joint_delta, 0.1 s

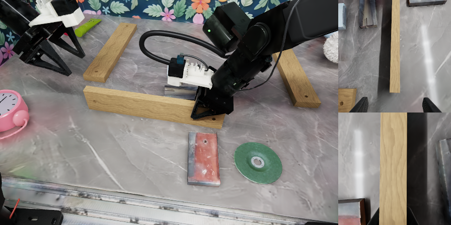R joints 39 101 59 -27 -18 -39, 261 -30 41, 6 46 -89, 99 -14 0, 23. L joints 9 104 81 -81 41 112, 299 242 137, -9 -65 -75, -99 14 -1, 63. Camera -104 28 419, 69 1 -73, 4 -100 2

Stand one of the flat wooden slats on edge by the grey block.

R499505499501504498527 L500500500500500500499
